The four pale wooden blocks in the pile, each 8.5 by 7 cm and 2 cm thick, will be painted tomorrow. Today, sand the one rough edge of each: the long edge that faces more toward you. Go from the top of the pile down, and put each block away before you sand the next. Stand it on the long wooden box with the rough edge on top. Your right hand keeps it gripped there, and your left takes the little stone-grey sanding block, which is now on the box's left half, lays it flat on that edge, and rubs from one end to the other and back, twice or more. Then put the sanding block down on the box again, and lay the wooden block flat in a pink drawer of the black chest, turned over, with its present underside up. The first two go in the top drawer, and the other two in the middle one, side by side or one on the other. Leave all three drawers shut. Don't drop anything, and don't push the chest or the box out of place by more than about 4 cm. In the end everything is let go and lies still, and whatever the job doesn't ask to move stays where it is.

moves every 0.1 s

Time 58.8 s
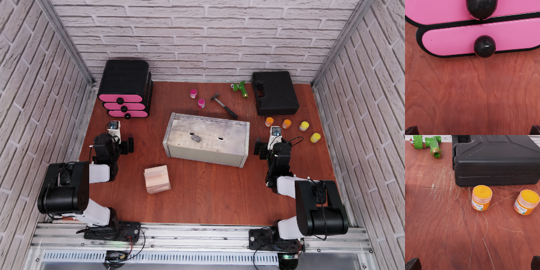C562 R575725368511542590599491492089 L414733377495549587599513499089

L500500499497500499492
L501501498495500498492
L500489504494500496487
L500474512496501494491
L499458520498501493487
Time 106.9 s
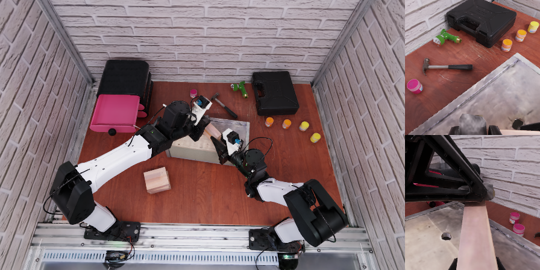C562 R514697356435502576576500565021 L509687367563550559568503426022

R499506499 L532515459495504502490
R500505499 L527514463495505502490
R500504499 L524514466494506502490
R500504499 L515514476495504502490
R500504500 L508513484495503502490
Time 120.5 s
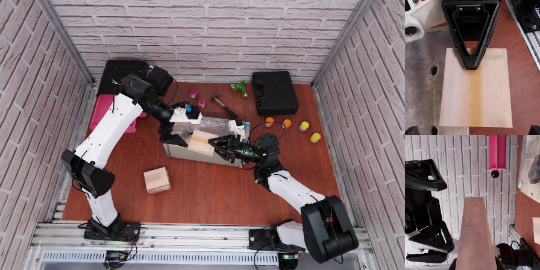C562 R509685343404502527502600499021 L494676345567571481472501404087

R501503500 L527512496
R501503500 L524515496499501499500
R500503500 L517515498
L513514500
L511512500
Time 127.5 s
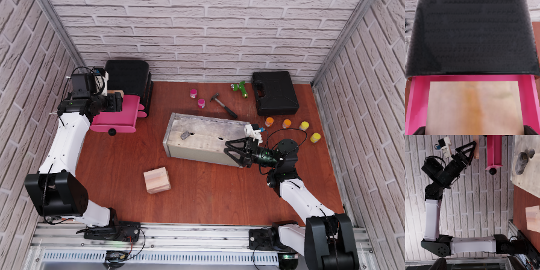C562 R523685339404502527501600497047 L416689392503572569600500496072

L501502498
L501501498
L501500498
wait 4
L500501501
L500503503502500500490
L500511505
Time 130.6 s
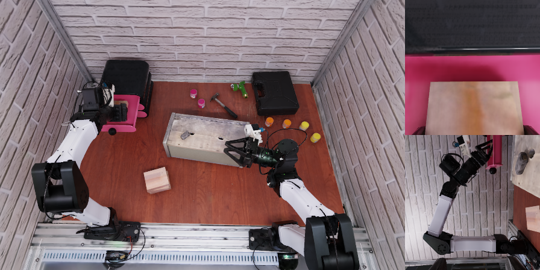C562 R523685339404502527501600497047 L415707393503573569600500496073

L500500500500500500508
L500501498
L501502497
L500502497
R500501500509500497500 L500501496
R500501500518500495500 L500500494497500500500
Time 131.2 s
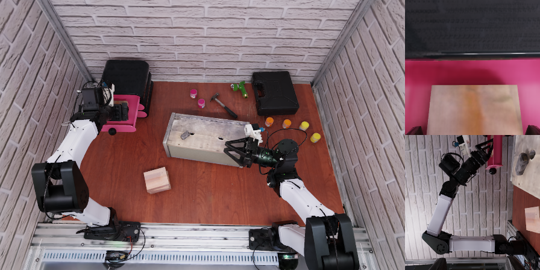C562 R523685339404502527502600501047 L415707394503572569600500496082

R500501500532500492500 L501493493496500499500
R500501499541500489500 L501486493496500499500
R500502499549500487505 L501475494497500499500
R500502499553500486505 L501469493497500500500
R499503499554500486505 L503465490497501500500
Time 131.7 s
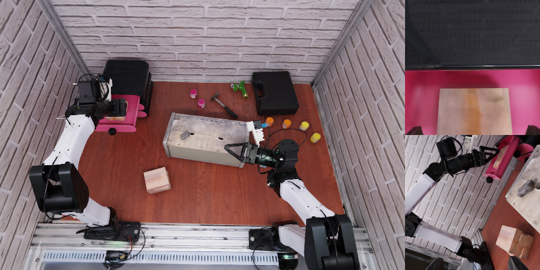C562 R523684339404501527514589544052 L415700394503573568600500496082

R499504498555500486500 L503463488498502500500
R499504498555500486500 L510471475497508500500
R499503498556500485500 L516477464497514500500
R499502499556500485500 L525485447497522501500
R499502499556500485500 L532491437497528501500
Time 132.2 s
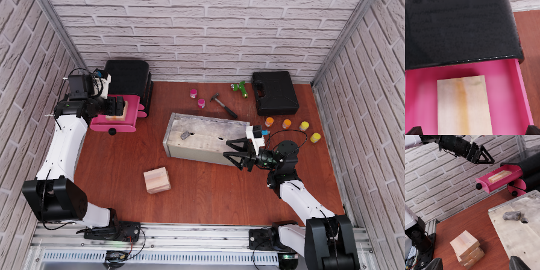C562 R523684337404501528527532591054 L420686385511573567598501482082

R499503499555500486505 L536501429495532502500
R499504499554500486505 L537507428494534502500
R499505498554500486500 L536516431495534502500
R499504498554500486500 L536524433495535502500
R499504498554500486500 L534535436496534502500
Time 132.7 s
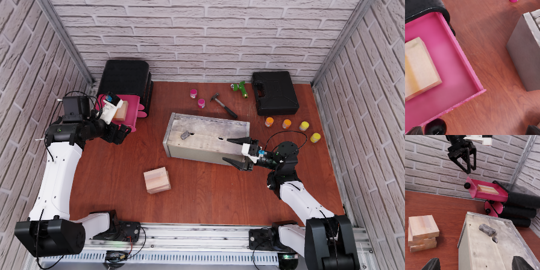C562 R523685336404500528526465590058 L431688360532576557585504447082

R498503498554500486500 L533541439496534502500
R498503498554500486500 L532547440496534502505
R498504498554500486500 L533547440496535502505
R498504498553500486500 L531545442496534501500
R498504498553500486500 L529543443496534501500
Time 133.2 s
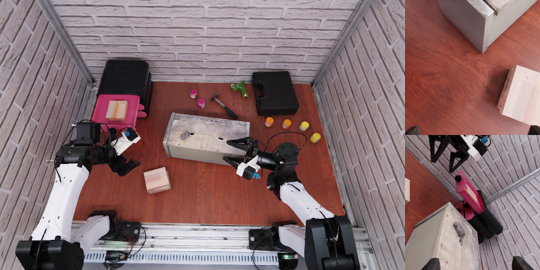C562 R523686334404499527514413547058 L441705338548580536557504418086

R498504498549500487500 L526539448496531500500
R497504498545500488500 L524537451496529500500
R497505498532500491500 L519528461495522499500
R497504499520500494500 L514521469495516499500
R498504500510500497500 L509512479496509498500
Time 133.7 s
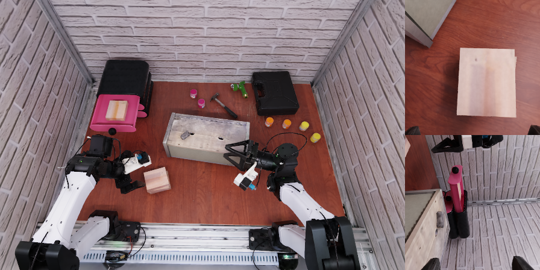C562 R522687334404499527502400505058 L447716326553582520532502405086

R498504500503500498500 L506509484496505498500
R498504500 L505506487496502498500
R498504500 L504505488496502498500
R498504500497500500500 L504505488496501497500
R498504500497500500500 L503505488496501497500
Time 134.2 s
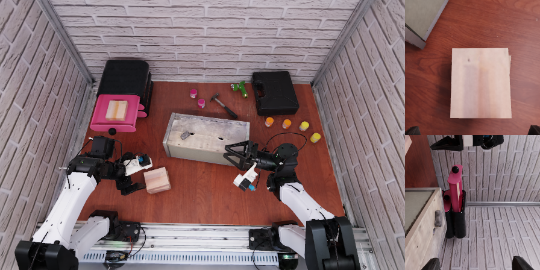C562 R522687334403499526500400499058 L448717324554582517528502404086

R499503501497501500500 L503504490497501498500
R500503501497501500500 L502502493
R500503501 L501501496
L501501498
hold
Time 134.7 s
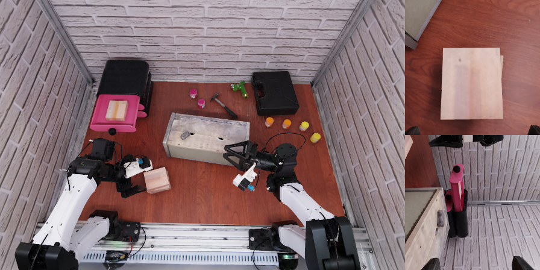C562 R522688334404500527500400501058 L449718322556582516527500404086

hold
hold
L503502506501499500500
L506505511502497500500
L513511515502497500500
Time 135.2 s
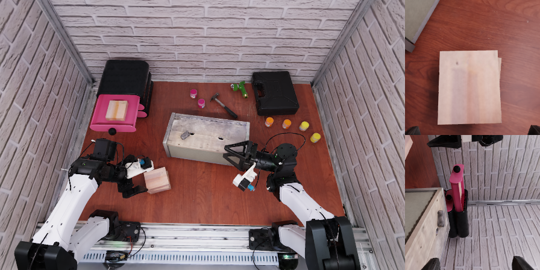C562 R522688334404500527500400502058 L450719322556581515526499403086

L517517519503496500500
L517520518503496500500
L514520518503496501500
L510516517503496502500
L508512516504496502500
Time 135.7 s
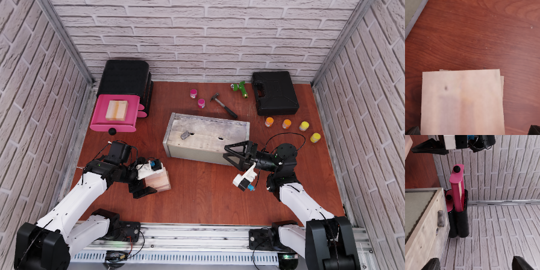C562 R522688334404500527500400502058 L458727323557581512524497403086

L505511514503496502500
L504512512503496502500
L503513509502497502500
L503512506501499502500
L500507506501498502500
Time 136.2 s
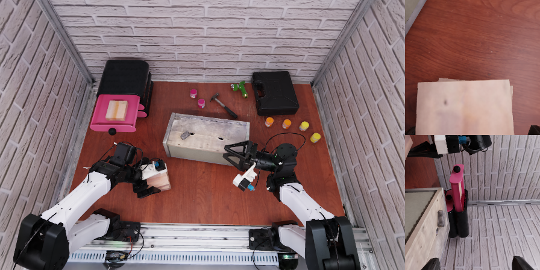C562 R522688334404500527500400502058 L460730324557581512525497403087

L498503505501498502500
L498502505501498502500
L498502505501498502500
L498502505501498502500
L498502505501498502500
L498502505501498502500
L498501504
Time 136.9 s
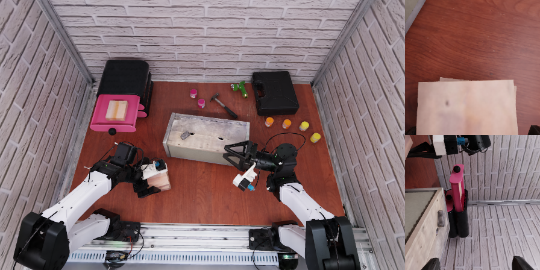C562 R522688334404500527500400502058 L460731325556582513526498403087

L499500503
L499500502
hold
hold
hold
hold
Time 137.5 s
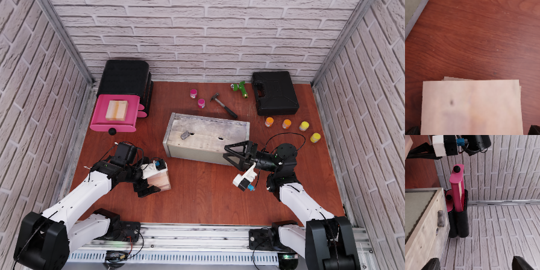C562 R522688334404500527500400502058 L459731325555582514526499404087

L500499500500500500468
L500499500500500500468
L500500500500500500483
L501499499500500499483
L501499499500500499483
L500497497498500500490
L499495494497500500490
L499486492496501500490
L499477490495502501490
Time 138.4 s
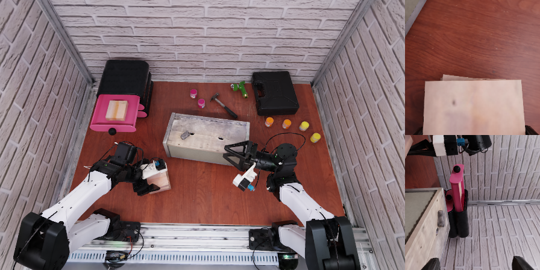C562 R522688334404500527500400502058 L459731325555583514527498404072

L501461491496505500490
L505448495498508499490
L509435499500512498490
L512430499500515498490
L521432501499516497490
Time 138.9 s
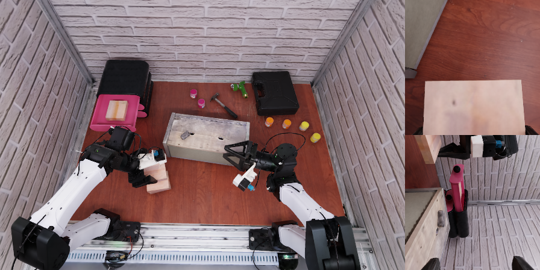C562 R522688334404500527500400502058 L461709326554584508518497402072

L527436503499516497490
L537445507499516497490
L544451511499516497490
L551464514499516496490
L554474516500516496490
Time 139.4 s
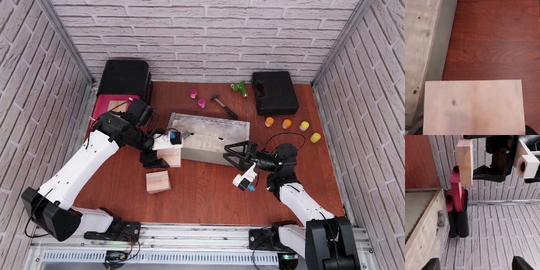C562 R522688334404500527500400502058 L477691333554584497498498400072

L555485515500516497490
L556489516500517497490
L555491516500516496490
L552491515500515496490
L541491511500511496490
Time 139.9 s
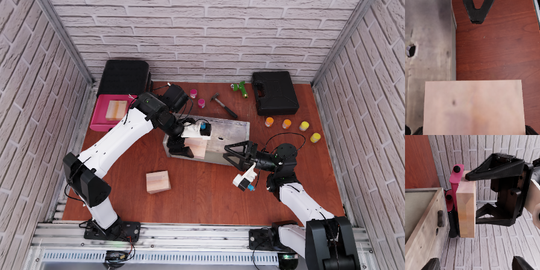C562 R522688334404500527500400502058 L498690341552584487480498402072

L531489507500509495490
R496499504500501500500 L517490501500506496490
R491499507501503500500 L509490497499504496490
R481499511501503500500 L505491495499503496490
R474497515501504500500 L506491495499503496490
